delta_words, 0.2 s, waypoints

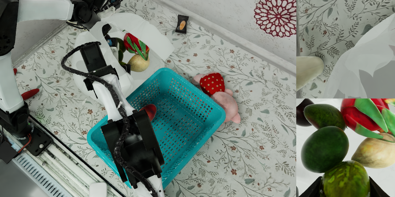R -106 748 519, 17 73 66, 98 -9 -15, 69. L -176 727 697, 11 86 50, 70 29 -66, 3. Camera 795, 0 88 48, 100 0 0

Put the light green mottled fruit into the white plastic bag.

R left 16 down 1 away 18 tipaway 4 ccw 1 tipleft 5 close 21 L right 5 down 2 near 6 tipnear 1 cw 1 close 3
